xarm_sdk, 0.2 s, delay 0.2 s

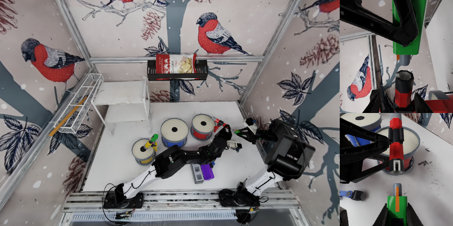R 322 -367 162, 46 70 -54, 84 -55 1, 24. L 347 -287 180, 85 -52 4, 13 14 -98, 43. Camera -124 59 879, 65 -1 -76, -1 -100 0
right.set_servo_cartesian([321.8, -366.7, 162.1, 179.3, -57.0, 57.2])
right.set_gripper_position(215)
left.set_servo_cartesian([346.7, -287.1, 179.9, -87.7, 11.0, -121.1])
left.set_gripper_position(391)

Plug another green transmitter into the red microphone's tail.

right.set_servo_cartesian([321.7, -366.8, 162.1, 179.5, -57.0, 57.1])
right.set_gripper_position(0)
left.set_servo_cartesian([358.1, -293.2, 169.6, -89.9, 12.3, -121.2])
left.set_gripper_position(394)
